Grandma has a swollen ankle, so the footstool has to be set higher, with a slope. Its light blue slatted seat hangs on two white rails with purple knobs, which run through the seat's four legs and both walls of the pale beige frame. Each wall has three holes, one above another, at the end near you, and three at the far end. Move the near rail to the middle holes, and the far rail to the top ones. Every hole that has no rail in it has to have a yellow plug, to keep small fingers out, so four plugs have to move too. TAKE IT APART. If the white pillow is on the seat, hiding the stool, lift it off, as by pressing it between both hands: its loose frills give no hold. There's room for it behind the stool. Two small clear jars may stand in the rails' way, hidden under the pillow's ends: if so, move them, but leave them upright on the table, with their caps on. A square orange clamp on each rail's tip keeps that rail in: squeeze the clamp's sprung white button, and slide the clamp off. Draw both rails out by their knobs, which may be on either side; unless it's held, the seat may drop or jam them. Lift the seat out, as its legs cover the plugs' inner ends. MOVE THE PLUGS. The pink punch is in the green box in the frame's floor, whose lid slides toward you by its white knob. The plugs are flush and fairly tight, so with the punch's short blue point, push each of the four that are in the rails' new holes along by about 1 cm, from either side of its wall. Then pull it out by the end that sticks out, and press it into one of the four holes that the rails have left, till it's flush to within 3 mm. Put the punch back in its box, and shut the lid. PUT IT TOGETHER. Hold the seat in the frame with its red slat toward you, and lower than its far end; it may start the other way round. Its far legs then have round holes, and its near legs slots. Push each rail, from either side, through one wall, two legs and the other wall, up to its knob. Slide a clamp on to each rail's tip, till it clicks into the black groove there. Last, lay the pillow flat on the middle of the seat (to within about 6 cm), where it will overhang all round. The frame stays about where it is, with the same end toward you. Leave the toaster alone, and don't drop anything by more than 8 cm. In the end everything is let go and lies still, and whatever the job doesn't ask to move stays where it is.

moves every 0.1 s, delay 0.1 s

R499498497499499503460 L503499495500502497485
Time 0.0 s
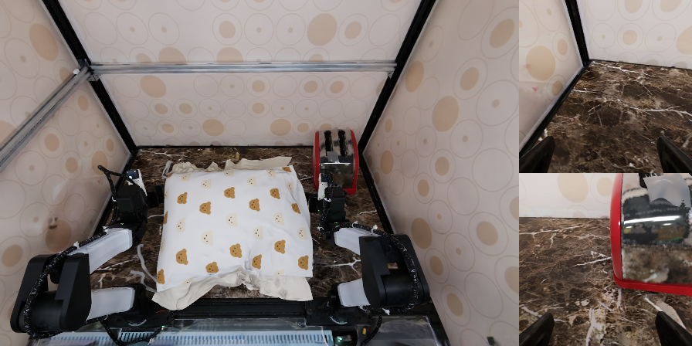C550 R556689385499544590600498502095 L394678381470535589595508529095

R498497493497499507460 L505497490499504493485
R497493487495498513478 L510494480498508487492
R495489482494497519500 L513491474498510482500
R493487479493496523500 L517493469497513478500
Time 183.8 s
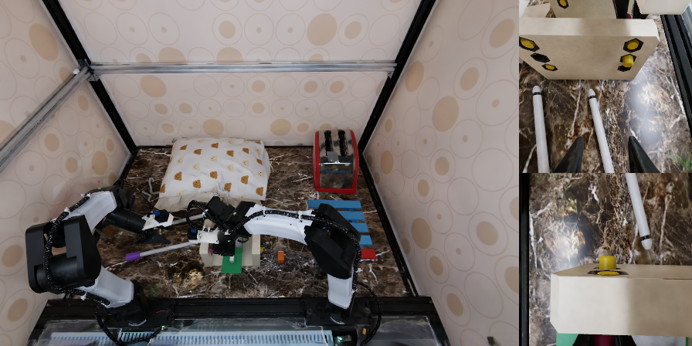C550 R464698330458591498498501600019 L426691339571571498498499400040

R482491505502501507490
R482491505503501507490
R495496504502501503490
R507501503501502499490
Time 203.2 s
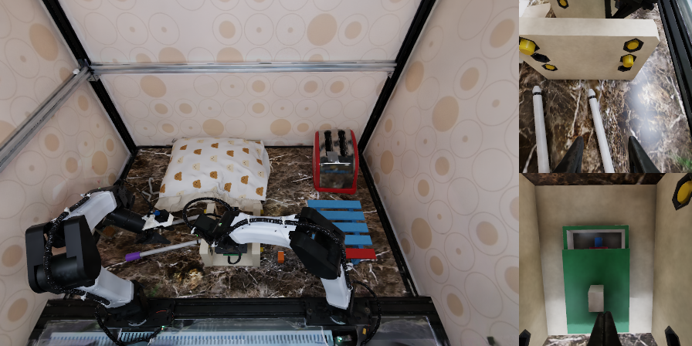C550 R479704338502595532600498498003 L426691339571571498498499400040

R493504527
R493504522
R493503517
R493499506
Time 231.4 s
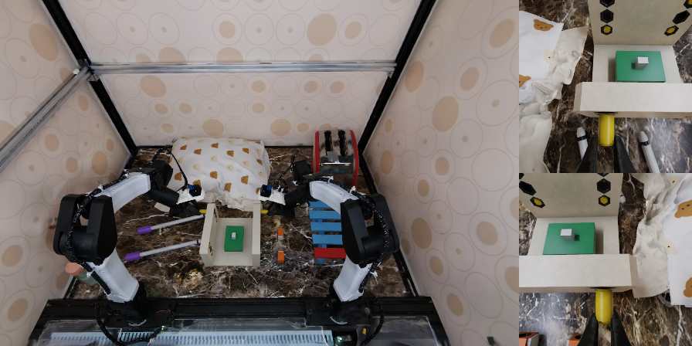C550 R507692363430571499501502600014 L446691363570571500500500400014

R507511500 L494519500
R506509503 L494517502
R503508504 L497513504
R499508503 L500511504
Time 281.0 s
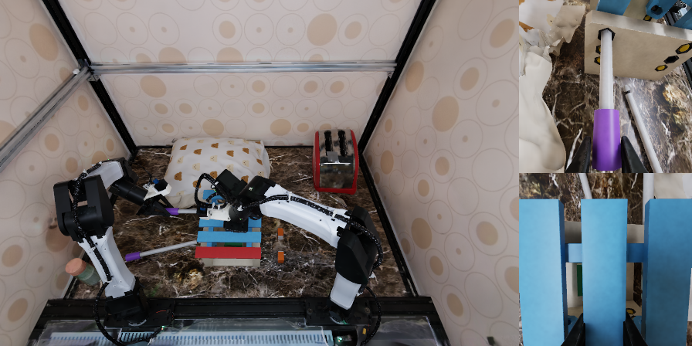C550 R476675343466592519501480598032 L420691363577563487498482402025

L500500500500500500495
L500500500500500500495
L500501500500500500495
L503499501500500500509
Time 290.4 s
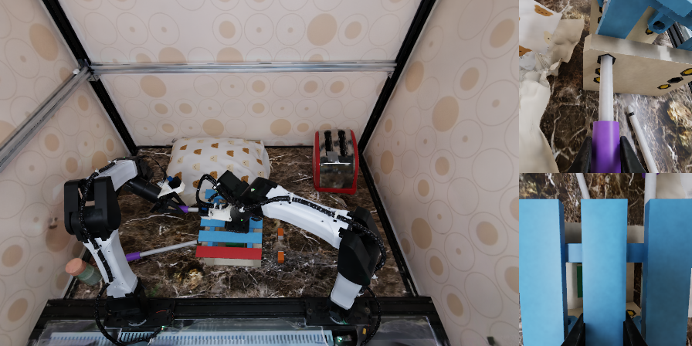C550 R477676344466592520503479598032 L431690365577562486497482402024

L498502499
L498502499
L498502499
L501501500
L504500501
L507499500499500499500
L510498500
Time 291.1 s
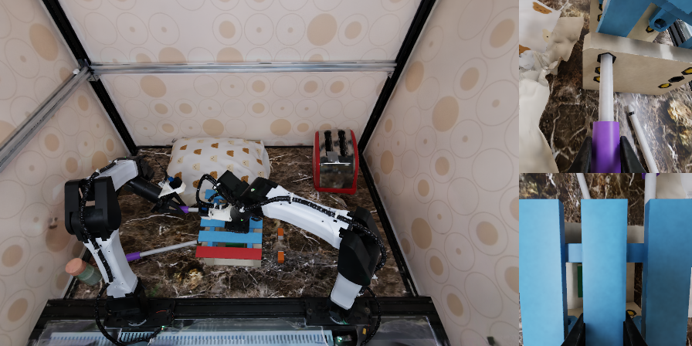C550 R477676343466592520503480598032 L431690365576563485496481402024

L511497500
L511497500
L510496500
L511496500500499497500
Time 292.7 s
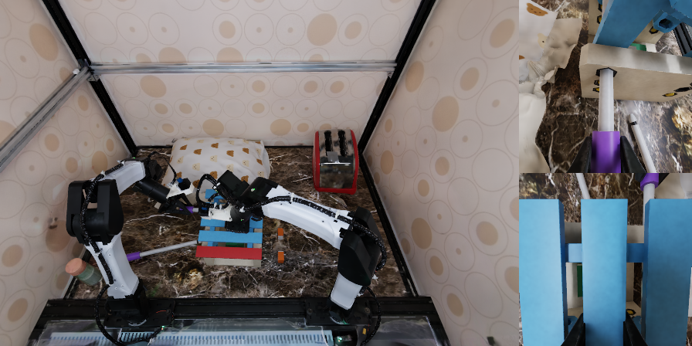C550 R477676343466592521503479598032 L438691364574566486496483402024

L507497499498499496500
L506497499498499496500
L506498499498499496500
L506498499498499496500
L506498499499500496500
L506498499499500496500
L505498499499500497500
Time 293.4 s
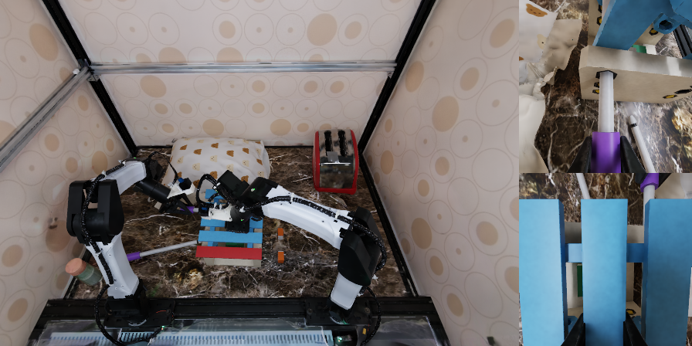C550 R477676343466592521503479598032 L438691364574566485496482402024

L503498499
L501498499
L501498499
L501499499
L501499499
L501499500499500499514
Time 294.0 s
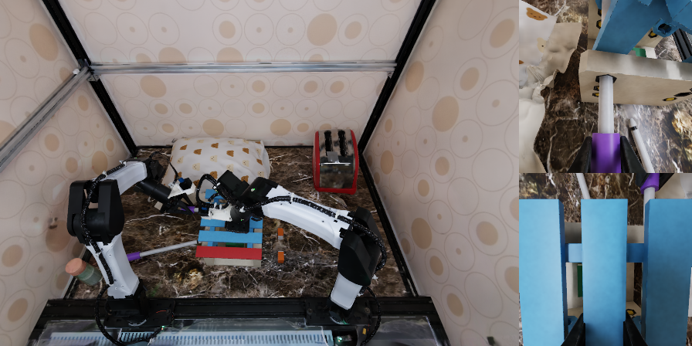C550 R477676343466592520504480598032 L439691364575565485496482402024

L501499500499500499511
L498502501500500501505
L492506505502499503500
L491506504502499504500
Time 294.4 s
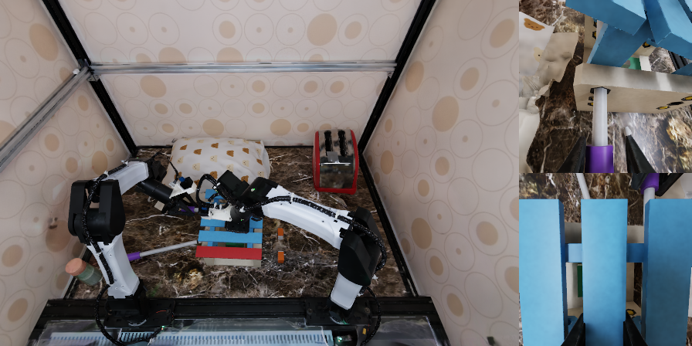C550 R477676343466592520504480598032 L442689363578561483495480402036

L492506504502500504500
L487506504502500504500
L481507504502500504500
L477507504501500504500
L476505504502501503500
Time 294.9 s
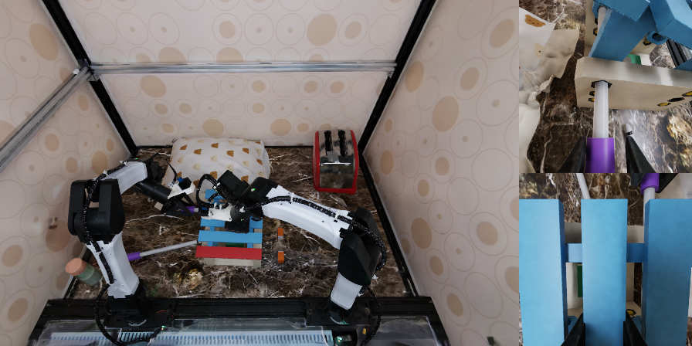C550 R477676343466592520504480598032 L439690363578561484496479402035

L483503503503501503500
L489501502503502503500
L494501502503502504495
L495501502502502504495
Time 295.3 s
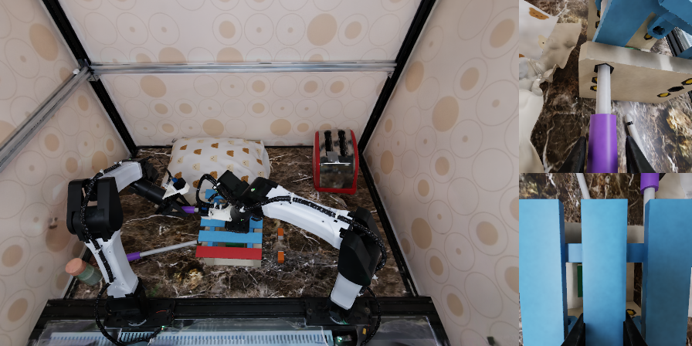C550 R477676343466592520504480598032 L435691364578560484496479402034

L495501503502501504495
L495501502502501504495
L496501502502501503495
L497501501501501503495
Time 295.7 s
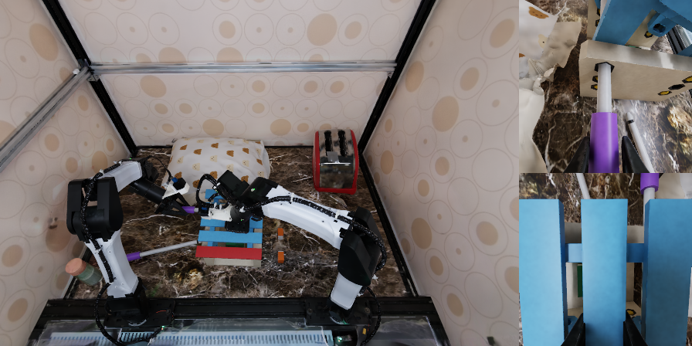C550 R477676343466592520504480598032 L435691364577562484496481402027

L497500500501501502495
L498500499500500501495
L499500499500500501495
L499500499500500501495
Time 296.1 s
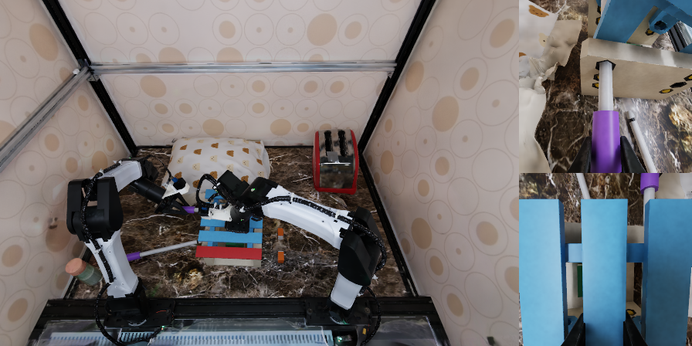C550 R477676343466592520504480598032 L435691364576563484495481402024

L502499500500500500508
L506498500
L509497500500500499500
L511496500
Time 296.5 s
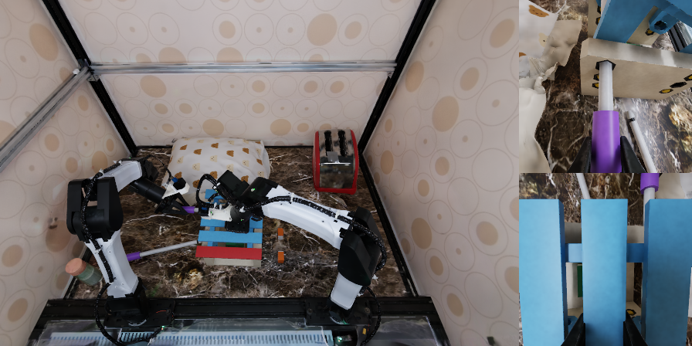C550 R477676343466592520504480598032 L435691364576563484495481402024

L512496500
L514496500
L516496500
L518496500501500497500
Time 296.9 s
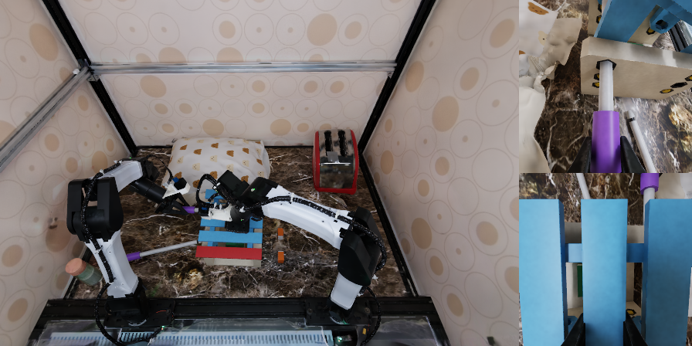C550 R477676343466592520504480598032 L435691364576563484496481402024

L518496499501500497500
L518496499501500496500
L516497499501500497500
L515498499502500498500
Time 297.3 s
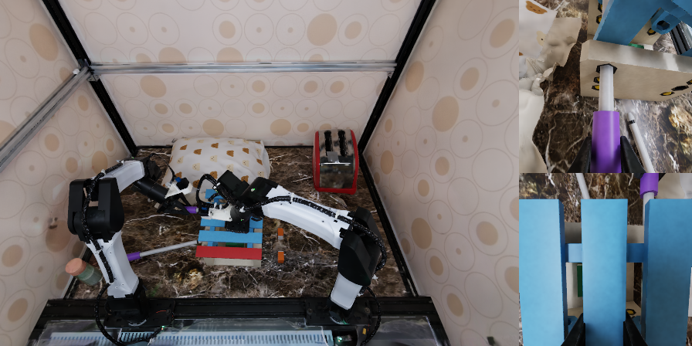C550 R477676343466592521504479598032 L436691364575564484496480402024

L514499499502500498500
L514499499502500498500
L513499499501500497500
L513499499501500497500
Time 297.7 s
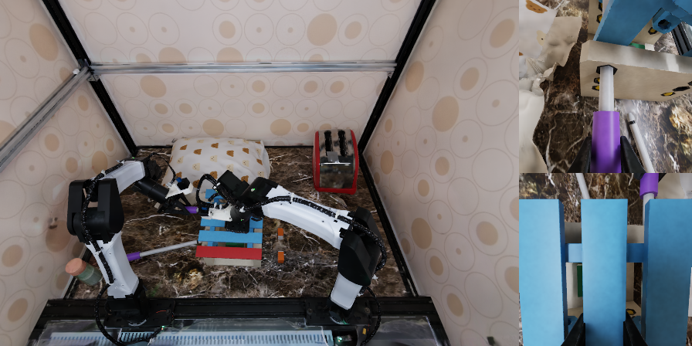C550 R477676343466592521504479598032 L437691364574565484497480402024

L513499499501500496500
L513498499501500496500
L513499499501501496500
L512499499500501496500
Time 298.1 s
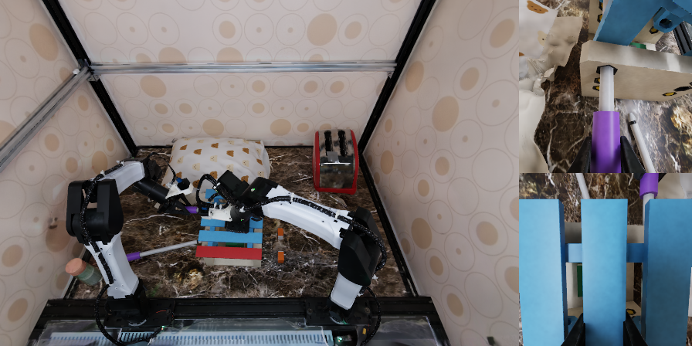C550 R477676344466592521504479598032 L437691364574566486497482402024

L512499499499501496500
L511499499499501496500
L511499499499501496500
L511499499500501496500
L511499499499501496500
L511499499499501496500
L511499499499501496500
L511499499499501496500
L512499499499501496500
L512496498499501493500
L512493498499501491500
L515493497499501491500
L517494497498501491500
L520494497498501491500
L522494497498501491500
L524494497499501491500
L521494497498500491500
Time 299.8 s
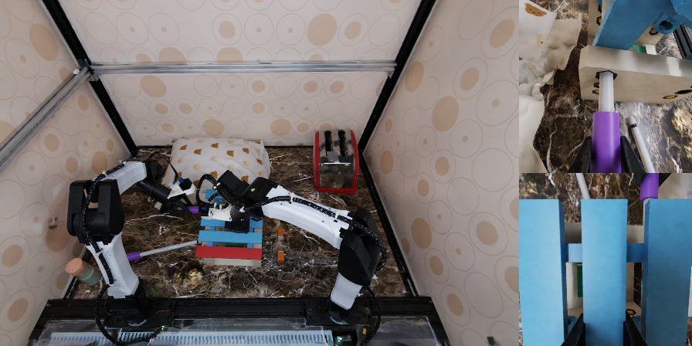C550 R477676343466592520504480598032 L439691364574566485496482402024

L519494497499500492500
L521493497499500492500
L523493497499501492500
L522493497499501492500
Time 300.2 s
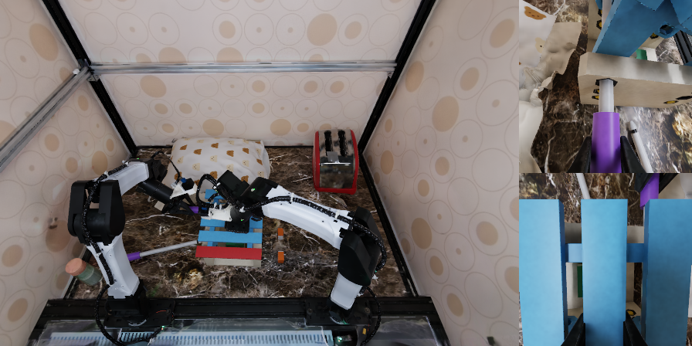C550 R477676343466592520503480598032 L441691364574565485496481402024

L520493497499501492500
L519493497500500492500
L519493497500500493500
L521493497500501493500
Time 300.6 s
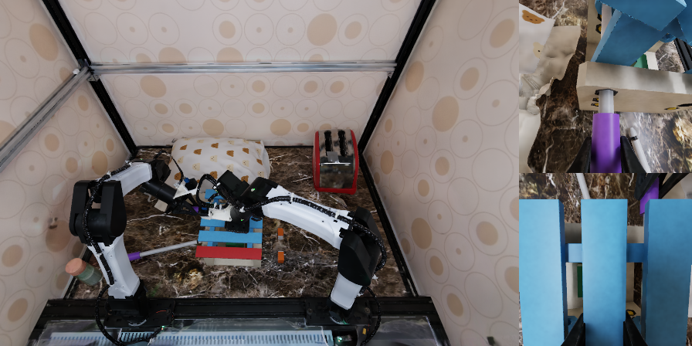C550 R477676343466592520503480598032 L444691364575565485496481402024

L521493497499501493500
L519493497499501493500
L519493497500501493500
L518493497500501493500
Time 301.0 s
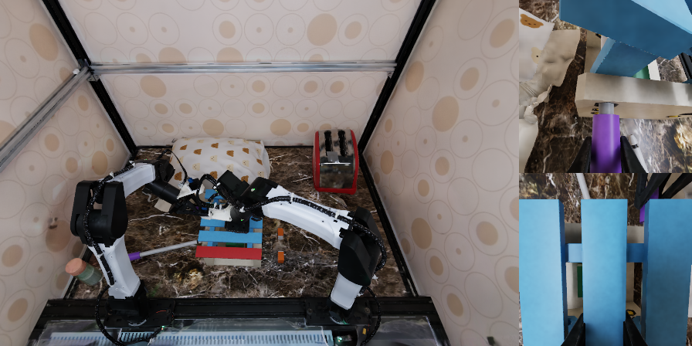C550 R477676343466592520503480598032 L447691364575564484496481402024

L516494497501501493500
L513494498500501494500
L509495498500501495500
L505497499500501496500
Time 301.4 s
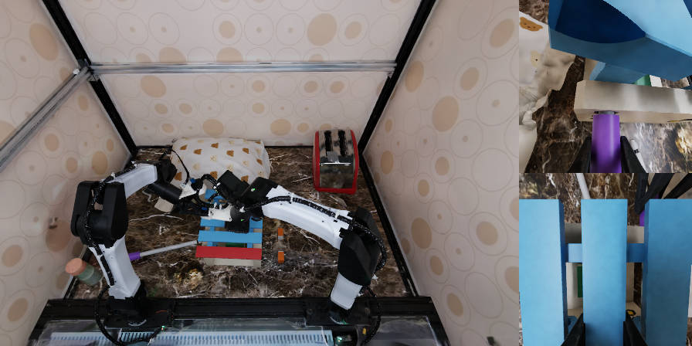C550 R477676343466592520503480598032 L449691364575564485496481402024

L502498499500500497500
L502498499
L502498499
L502498499
L502498499
L502498499
L502498499
L502498499
L502498499
L502499499
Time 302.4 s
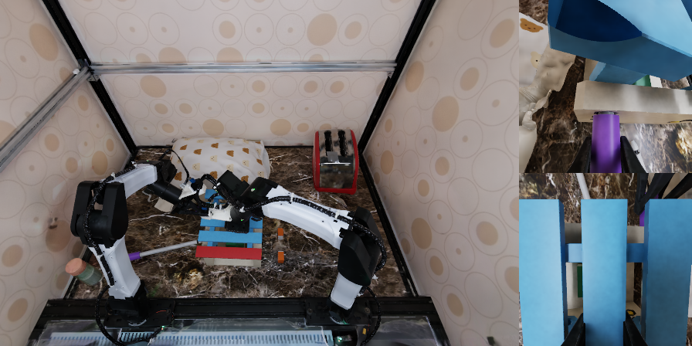C550 R477676343466592520503480598032 L449691364576564485496481402024

L502499499
L502499499
L502499499
L502499499
L502499499
L500499499500501500517
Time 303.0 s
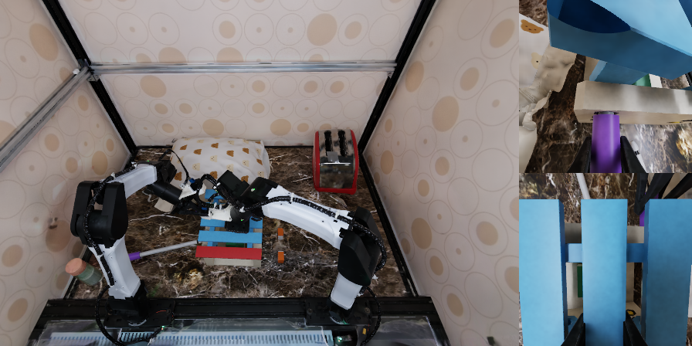C550 R477676343466592520503480598032 L449691364576563485496481402024

L498500499500500501517
L490495501500500502510
L480491504501498504500
L468494499502496507500
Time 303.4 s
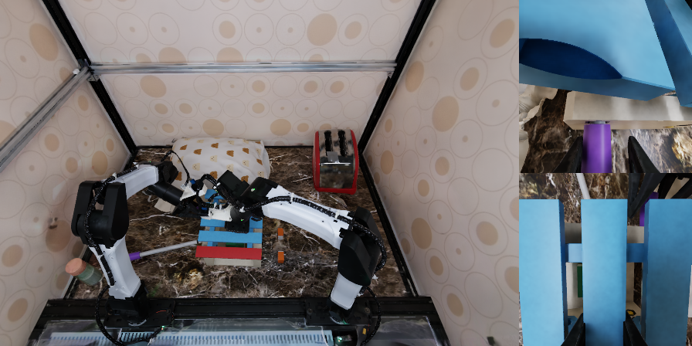C550 R477676343466592520503480598032 L451690362578560483493480402040

L458499491501494509500
L451506482502492512500
L448512475501492515500
L447516471498493517500
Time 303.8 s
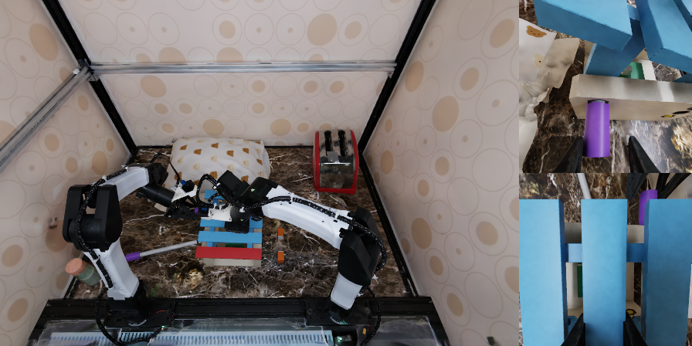C550 R477676343465592520501480598032 L443689361579560490498486401040

R502500502500503500490 L445520469496493519500
R503500504499505500490 L444524467495493520500
R503500504499505500490 L446523470498494519500
R503500503499505500490 L448520476502494518500
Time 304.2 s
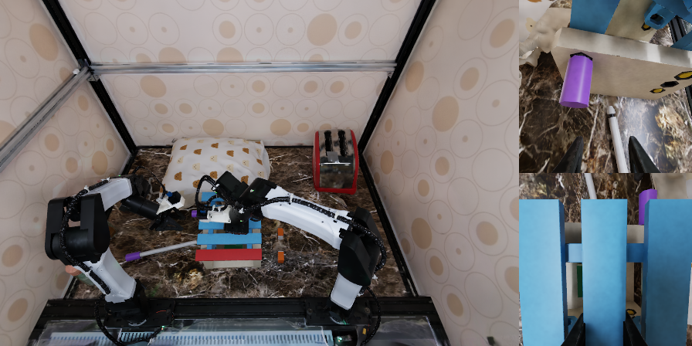C550 R476676342464592518498480598032 L433693352576565494507483402041

R503500503499505500490 L448520478503495518500
R503500503499505500490 L448520479503495518500
R503500503499505500490 L459516488502497516500
R503500503499505500490 L462515489502498515500
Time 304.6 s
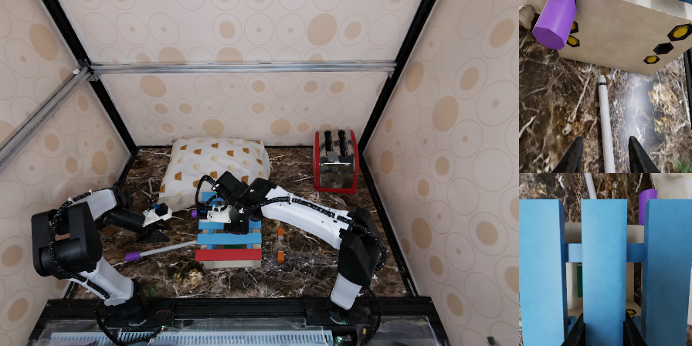C550 R476676342464592518498480598032 L422697343571570500516484403041

R503500503499504500490 L464515490502498515500
R502500502500504500490 L463515487501498515500
R502500502 L464513489501497515500
R502500502 L467512491501498514500
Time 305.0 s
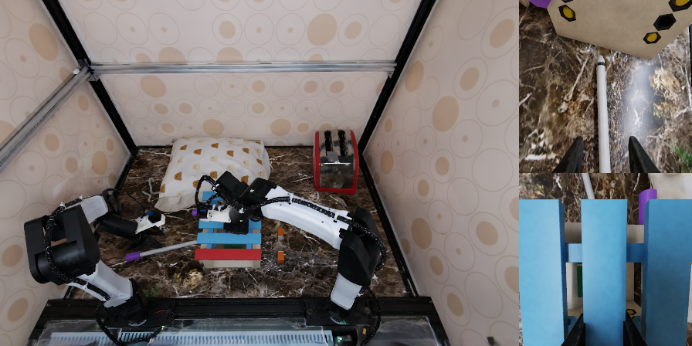C550 R476676342465592519501480598032 L414700339567574503520486403041

R502500501 L472510493500499512500
R502500501 L474509494500499512500
R502500501 L475509494499499512500
R502500501 L475509493499499512500
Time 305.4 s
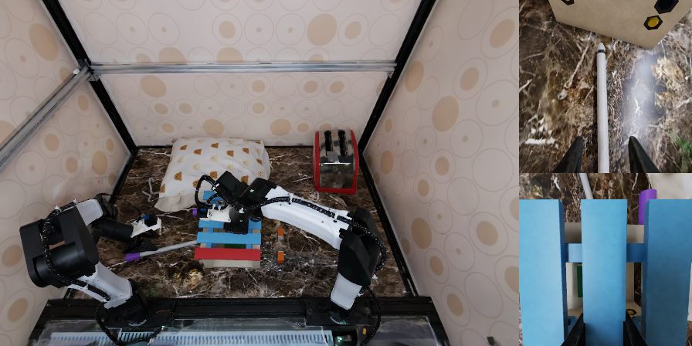C550 R476676342465592519502480598032 L411702338565576506522489403041

R502500501 L474509493499498511500
L474508493499498511500
L476508493498499511500
L479507495498499511500
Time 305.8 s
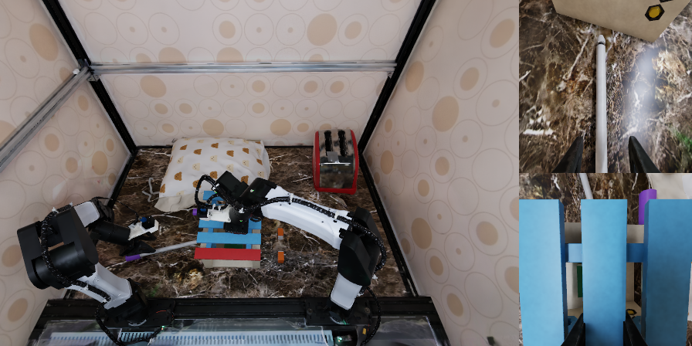C550 R476676342465592519502480598032 L409703336563577507524490403041

L481506496498500510500
L482505496498499510500
L482505497498499510500
L482505497498499510500
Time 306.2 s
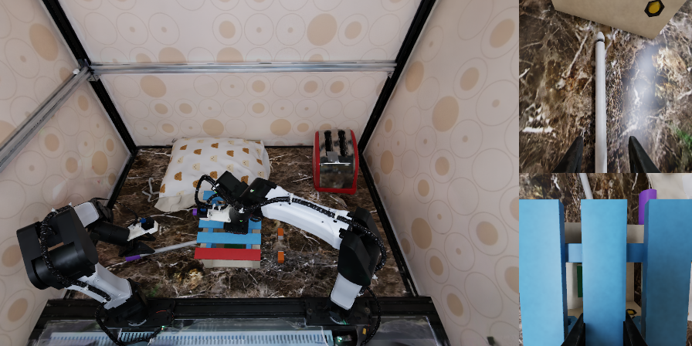C550 R476676342465592519502480598032 L408703336562578507523490403041

L484505497498499509500
L488504497498499507500
L492503498498500505500
L495501499498500503500
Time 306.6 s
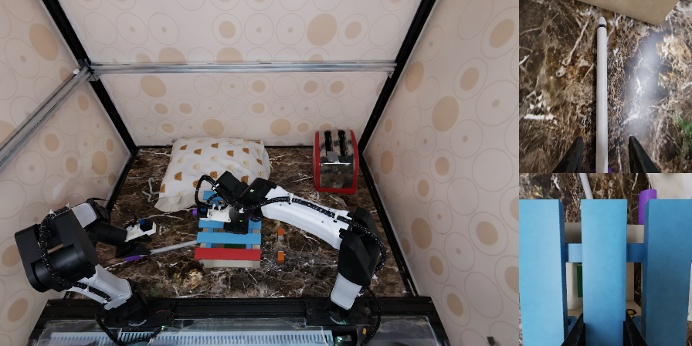C550 R476676342465592519502480598032 L405704335557582507524491403041

L498500500
hold
L500499502
L500499502
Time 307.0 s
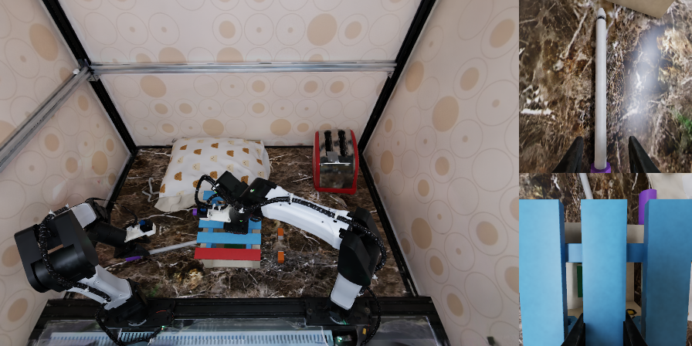C550 R476676342465592519502480598032 L404705334555583505524490404041

hold
hold
hold
hold
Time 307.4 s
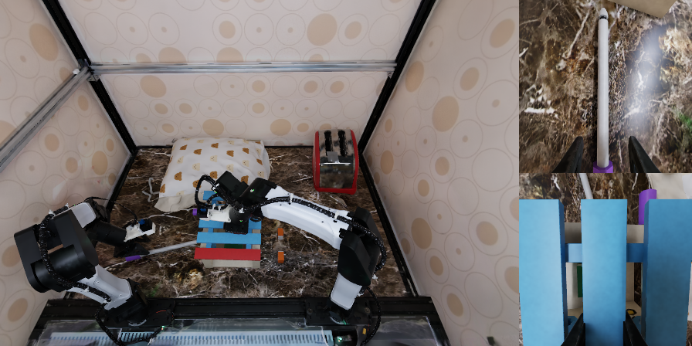C550 R476676342465592519502480598032 L403704335555583506525491404041

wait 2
R500501499500499499490 L501509500
R499501498500498499490 L500516499
R499501497 L500517500
R498501496 L501518499
R498501496500497499490 L500517499502499500500
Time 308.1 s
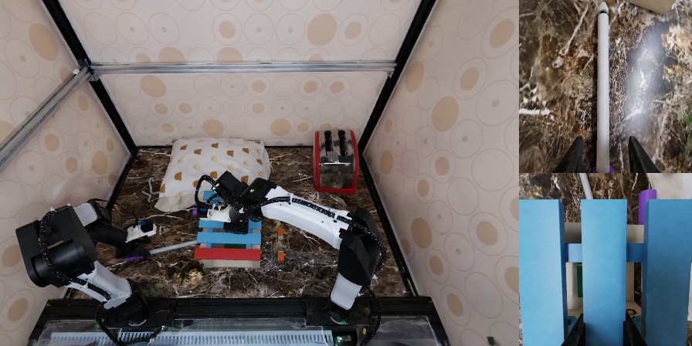C550 R476676342465592519502480598032 L403707335556583505525489404041

R497500495500497499490 L500517499
R497501495500496499490 L500515499
R497501495500496499490 L500513500
R497501495500496499490 L500512500
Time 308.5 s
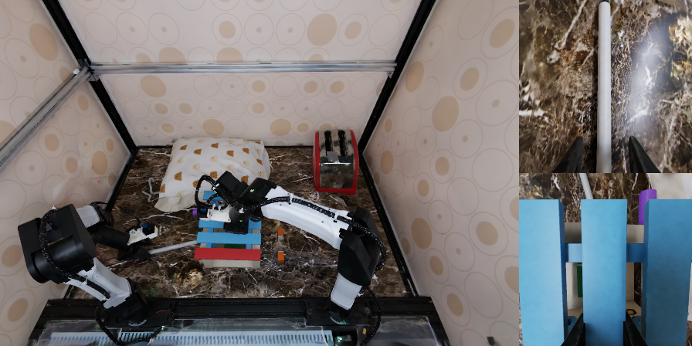C550 R476676342465592519502480598032 L403711335556583505525489404041

R497500495500496499490 L501513499
R497500495500496499490 L501512498
R497500495500496499490 L501509498
R497500495500497499490 L501506498
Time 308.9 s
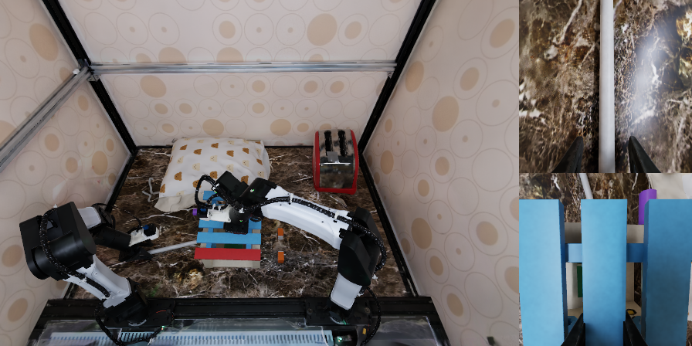C550 R476676342465592519502480598032 L403714335555583506525490404041

R497500496500497499490 L501504498
R497500496500497500490 L502504497
R497500496499497500490 L502504497
R498500497 L503504497
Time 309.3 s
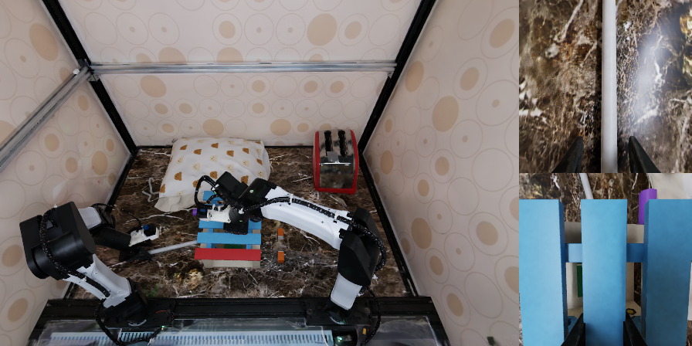C550 R476676342465592520502480598032 L403715335555583506525491404041

R498500497 L502503497
R498500498
R498500498
R498500498
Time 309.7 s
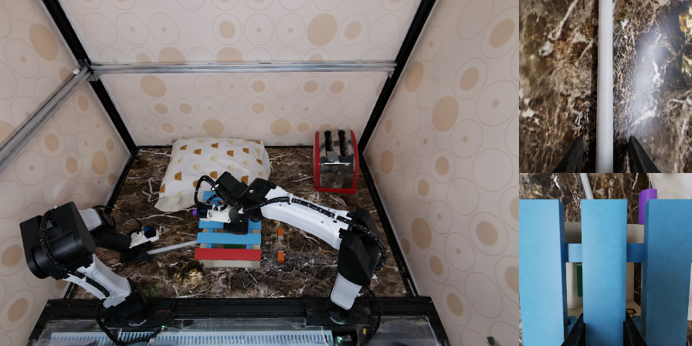C550 R476676342466592520502480598032 L403716334555583506526490404041

R498500498
R498500498
R499500498
R498500498
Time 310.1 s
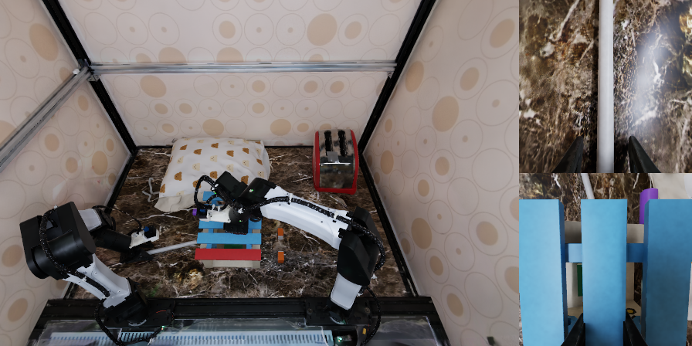C550 R476676342466592519501480598032 L403716335556583507525491404041

R498500499
R498500499
R498500499
R498500499 L500499500499500500491
L500500500499500500491
L500499500499500500482
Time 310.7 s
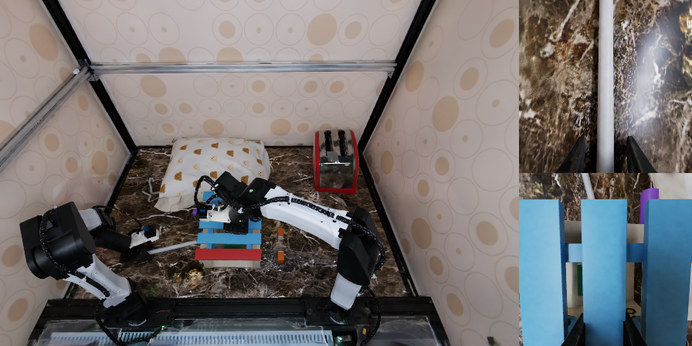C550 R476676342466592519501480598032 L403716335556583507525491404037

L500499500500500500482
L500499500500500500483
L500499500500500500488
L500499500500500500489
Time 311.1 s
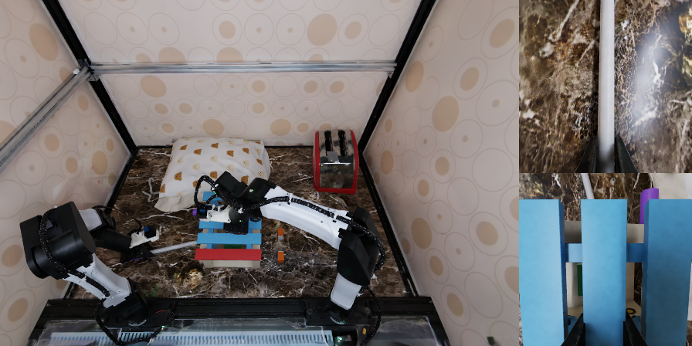C550 R476676342466592519501480598032 L403716335556583507525490404015

L500499500500500500494
L500499500500500500494
L500487500499500500494
L500475500
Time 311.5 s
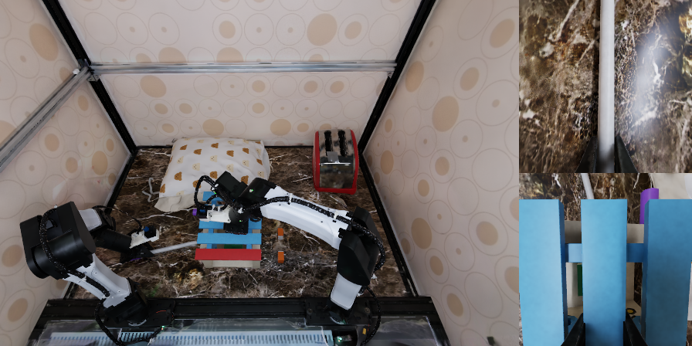C550 R476676342466592519501480598032 L403716334556583506525490404014

L497467498494504499490
L495464495489508499490
L494469488482512498490
L496475480476515497490
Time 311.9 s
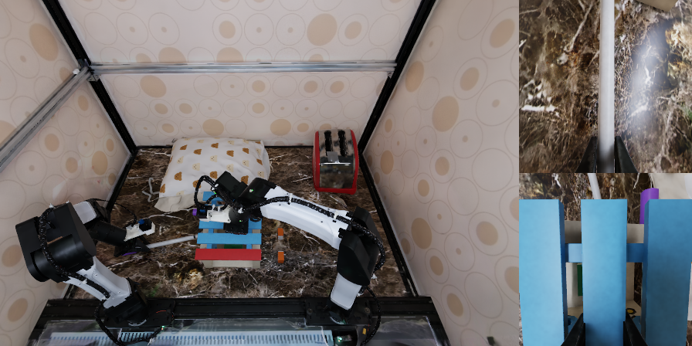C550 R476676342466592519501480598032 L401706337557582503523487404014

L498479475473517497490
L498479474473517497490
L503482476479515498490
L507485478484512498490
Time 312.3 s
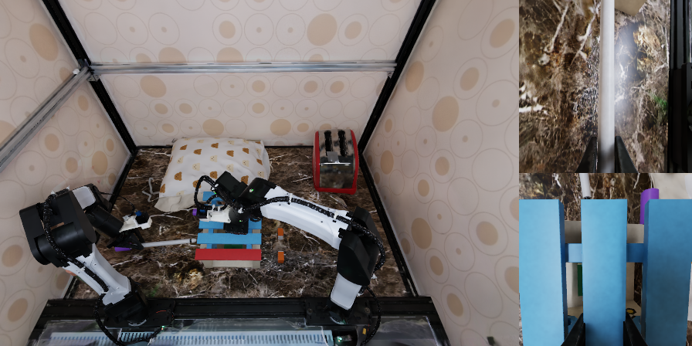C550 R476676342466592519501480598032 L400701334558578479510467406014

L509489481489510499490
L508492486493507499490
L507495491496506500490
L507497492497505500490
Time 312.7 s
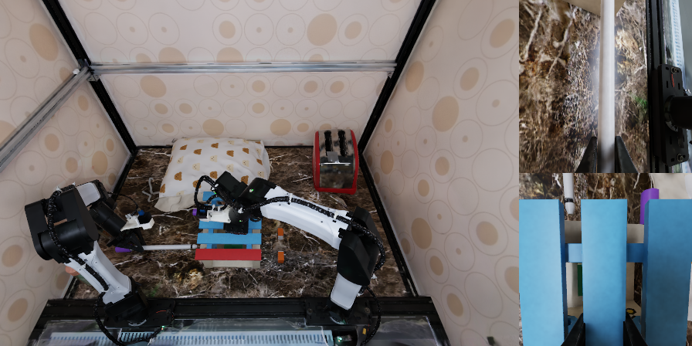C550 R476676342466592519500480598032 L402698331558575468503459409014

L509497492497504500490
L508497492498503500490
L506497493498502500490
L504496494
